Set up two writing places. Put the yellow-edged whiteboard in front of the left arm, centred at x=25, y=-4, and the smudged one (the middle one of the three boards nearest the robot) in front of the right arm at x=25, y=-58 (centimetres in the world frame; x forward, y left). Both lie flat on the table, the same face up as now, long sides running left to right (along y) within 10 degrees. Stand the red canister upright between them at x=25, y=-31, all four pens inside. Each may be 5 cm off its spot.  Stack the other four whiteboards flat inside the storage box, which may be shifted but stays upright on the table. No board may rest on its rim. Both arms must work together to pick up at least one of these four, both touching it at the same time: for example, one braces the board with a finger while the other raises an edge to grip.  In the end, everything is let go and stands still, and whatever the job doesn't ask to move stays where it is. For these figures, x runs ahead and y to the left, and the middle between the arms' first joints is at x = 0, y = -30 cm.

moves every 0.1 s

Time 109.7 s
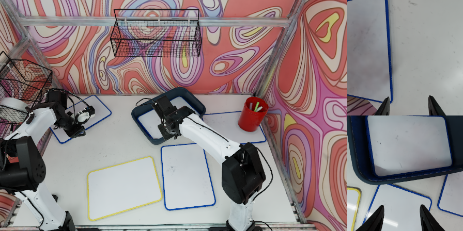C551 R500679375495587549588481543050 L392693385504594534566523428048

R540494473496508502500 L491516522
R533494478497507502500 L491514518
R532494477497507502500 L491514516
R534495476497507502500 L491515516
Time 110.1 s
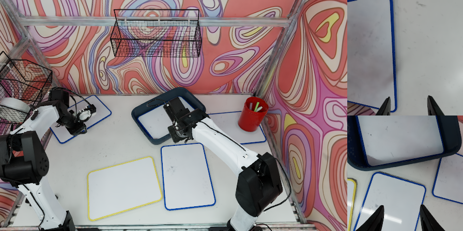C551 R510676369496587548592484537050 L391696390504594534566523428047

R540497472496508502500 L491518519
R534496476496506502500 L491517516
R533496476496506502500 L492519515
R534498475496506502500 L492519515
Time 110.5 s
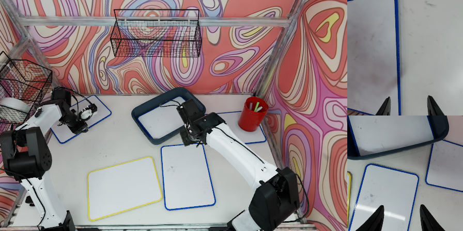C551 R520673363496588548594487530050 L390700395504594534566523428047

R539500470495507502500 L491520518
R532499475496506501500 L492518514
R531498475496506502500 L492517512
R533500474495506502500 L493516510
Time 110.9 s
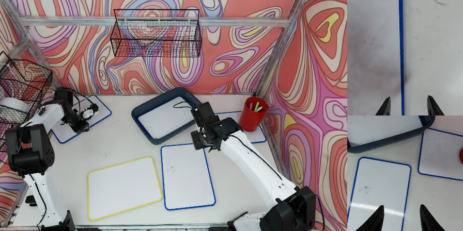C551 R530670356497588547597491523050 L389704399504594534566523428047

R539502469494508502500 L493516511
R531502473495506502500 L493516509
R529502473495505502500 L494513506
R530504473494505502500 L494510504
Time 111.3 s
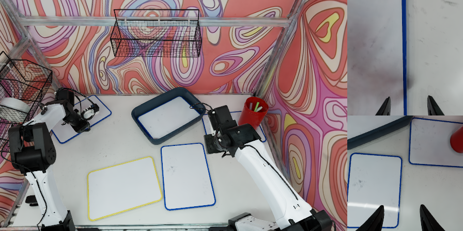C551 R541668350498589546599495514050 L389707401504594534566523428047

R532505472494505502500 L494507503
R528505473495503501500 L494507503
R517506480495500501500 L495508502
R513509483495500501500 L495508502
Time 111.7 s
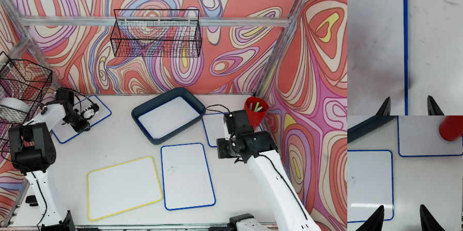C551 R550667344500589546600497506050 L388707401504594535566524429047

R512510485495501501500 L495507501
R512510484495501501500 L497505500
R511508485496501501500 L498502500
R509508487496500501500
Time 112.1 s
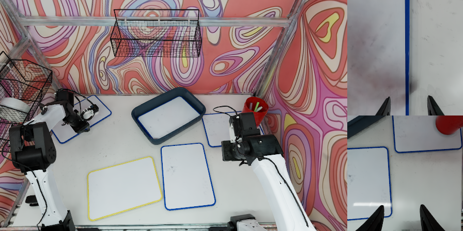C551 R554668341500590544600498502050 L387709401503594534566524429047

R508508488496500501500
R507508489496500501500
R507508489497500501500
R506508489497500501500
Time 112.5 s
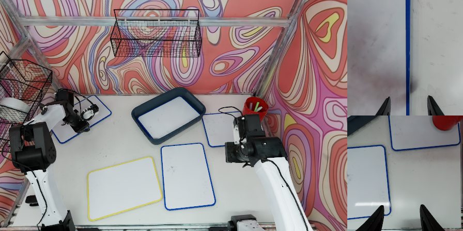C551 R556668339500590544600500500050 L387709401503594534566524429047

R504508491497499501500
R501507493497498500500
R500507494497498500500
R499507494497498500500
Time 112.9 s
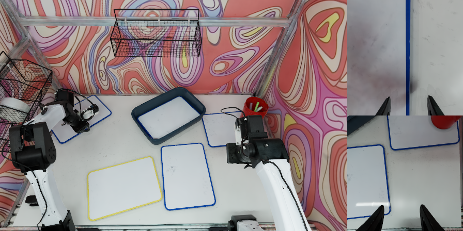C551 R557668339500590544600500499050 L387709401503594534566524429047

R499507494497498500500
R499507494497498500500
R500506495497498500500
R500503497
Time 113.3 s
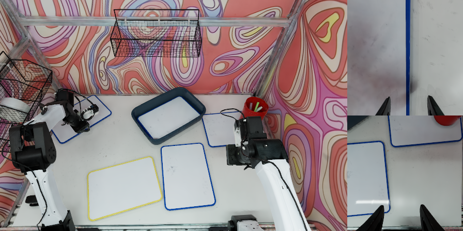C551 R557670338500591541600500500050 L387709401503594534566524429047

R500501498
hold
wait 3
L499505501
L498511502
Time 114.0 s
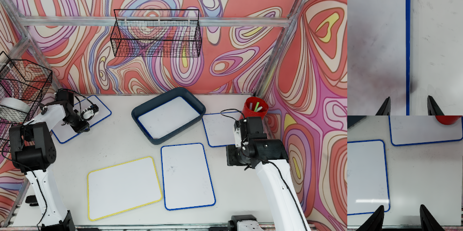C551 R557670337499591541600500501050 L387709402503594534566524429047

L498519501498500501500
L498527500497500501500
L498530495495500500500
L499530492495500500500
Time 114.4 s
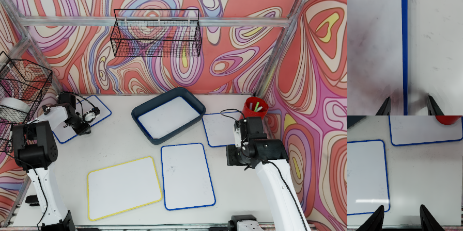C551 R557670337499591541600500501050 L387714402503595532566523428047

L500525492495500500500
L500529489494500500500
L497521496496500500500
L493514502499500501500
L486508511501499502500
L479504521504498503500
L481505518503498502500
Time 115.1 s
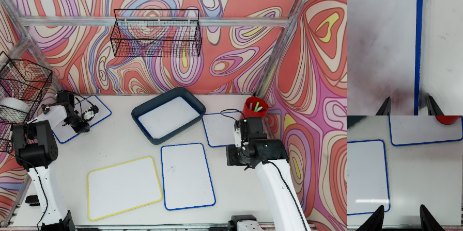C551 R557670337499591541600500501050 L384714405501594535566526430047

L487506521502493502500
L494507522500490501500
L495506525501488502500
L493507522501487503500
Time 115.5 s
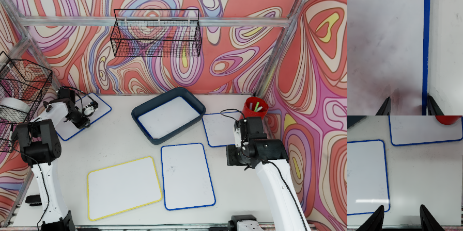C551 R557670337499591541600500501050 L383714412500593537570526434047

L491505515500487503500
L490507514499488503500
L489508512499489503500
L489507515501489504500
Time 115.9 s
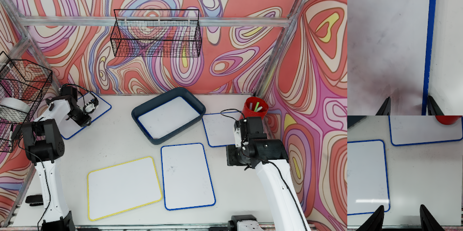C551 R557670337499591541600500501050 L383714414498594534576524439047

L489506516503491504500
L487505517505492505500
L485503519506493506500
L485502520507494506500
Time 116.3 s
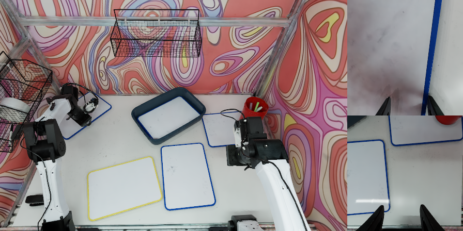C551 R557670337499591541600500501050 L383714414496595531578522441047

L485502519507494506500
L485502519508495506500
L485501519508495506500
L485501519508495506500
L500500500500500500500
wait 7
L496500503503502501500
L493499506505503503500
L486495512509503505500
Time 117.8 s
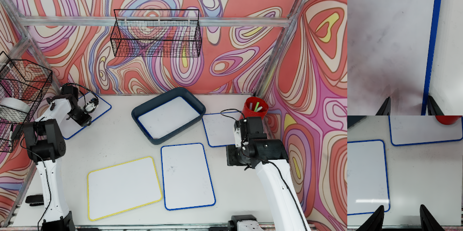C551 R557670337499591541600500501050 L383714414496595532577523440047

L478492517512502507500
L473487520514500510500
L469483522517497512500
L469478521520495517495
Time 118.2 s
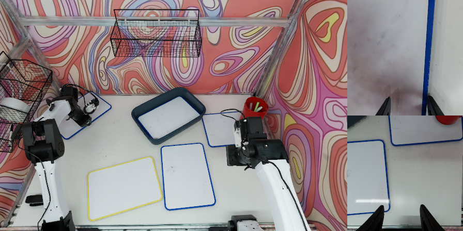C551 R557670337499591541600500501050 L383714414496594535574526438047

L470473520523494522495
L470469519526493527495
L470465518527492529500
L470462517528491530500
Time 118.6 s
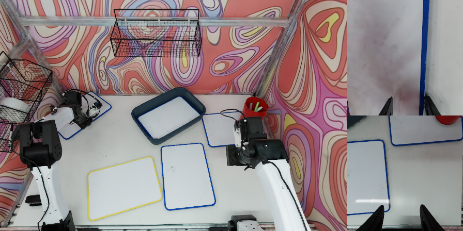C551 R557670337499591541600500501050 L384713413486587547569543442041

L470459515528490529500
L471458513528489529494
L471456510528489529494
L472455509528491528495
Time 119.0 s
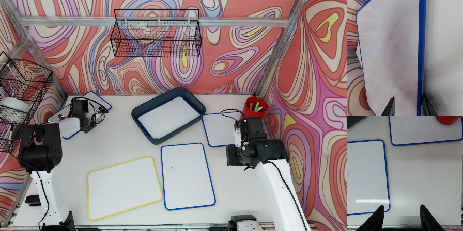C551 R557670337499591541600500501050 L386712412468572562556567451035

L472454507529493526500
L474454506529497524500
L477454505529500522500
L483453507528505519500
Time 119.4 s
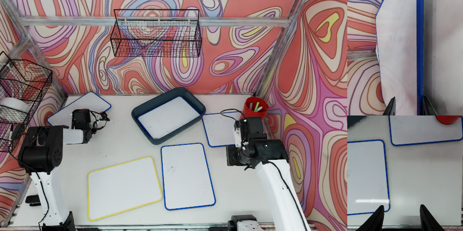C551 R557670337499591541600500501050 L383712411460556573543582461034

L486453509527509516500
L489451513526513512500
L492452517525518508500
L497455519523520506495
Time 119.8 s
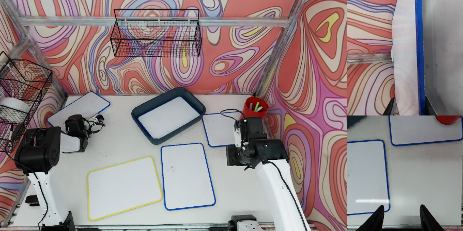C551 R557670337499591541600500501050 L380708411463540584530591470034

L502460518521522505495
L508469515517518504489
L513480510513515502492
L515487507509511501484
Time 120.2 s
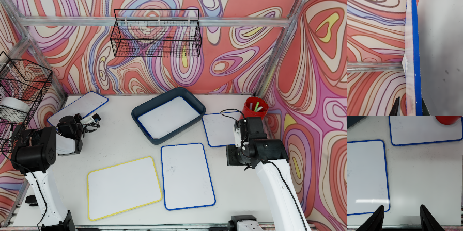C551 R557670337499591541600500501050 L378703414476528593523595478018

L515491505507509500488
L511489504507507500495
L510489504507506500491
L509490504507505500491
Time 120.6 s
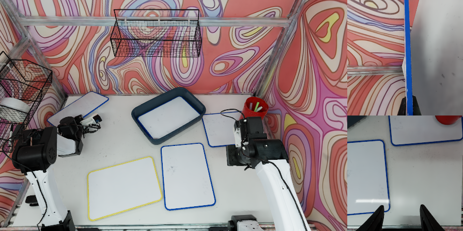C551 R557670337499591541600500501050 L380703414479526594523595479006

L508491504506504500495
L509493503504504499500
L509493503504504499500
L509493503504504499496
L509493503504504499496
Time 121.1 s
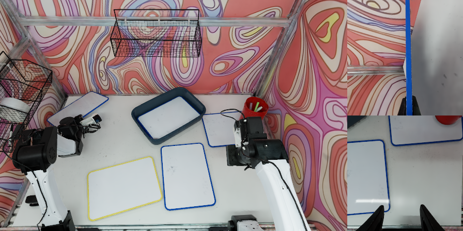C551 R557670337499591541600500501050 L380702414479525594522595480006

L508493503504504499496
L506493503503504499496
L505493503503503499496
L505493503503503500496
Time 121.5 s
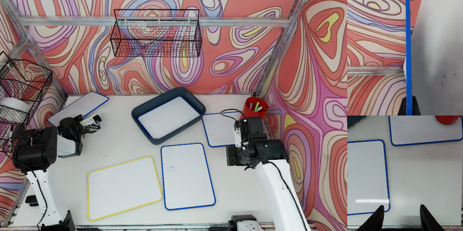C551 R557670337499591541600500501050 L380703414480525595523595480006

L505493503503502500496
L504494503503502500496
L504493503503502500496
L504494503502502500496
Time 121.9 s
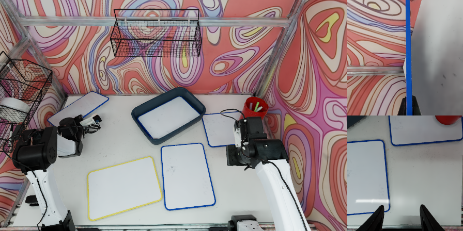C551 R557670337499591541600500501050 L380703414480524595523595480006

L504493503502502500496
L504494503502502500496
L504494503
L503494503
L503494503
L503494503
L503494503
L513487501503503500496
L523479500504504501496
L542466498506505501496
L560453496508506502496
L560450494508504502496
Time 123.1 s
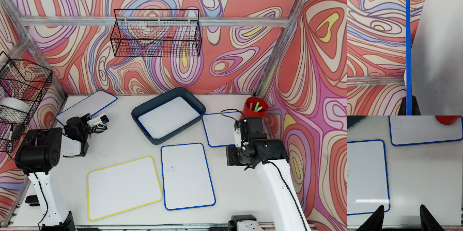C551 R557670337499591541600500501050 L391700414487523596522596480006

L547454492508501501496
L531461491506496501496
L513472492504493501496
L511477491502491501496
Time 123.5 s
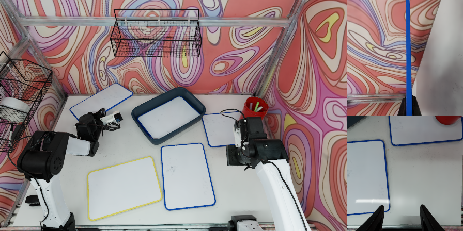C551 R557670337499591541600500501050 L415688413502516599520597484006

L507482489500488502496
L509485488499487502496
L499489489497485502496
L500492489496485502496
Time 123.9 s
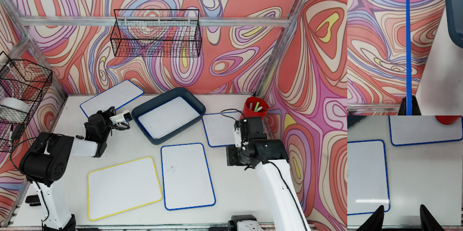C551 R557670337499591541600500501050 L428684411508513599520597486006

L500493489496484503496
L504491489496484503496
L497490492497484503496
L500486493497484503496
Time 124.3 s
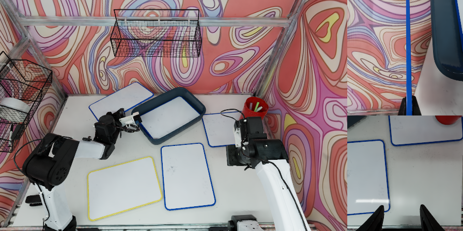C551 R557670337499591541600500501050 L440683408510515598519597483006

L500484494498484503496
L504484493498484503496
L497486494498484503496
L499487494498484503496
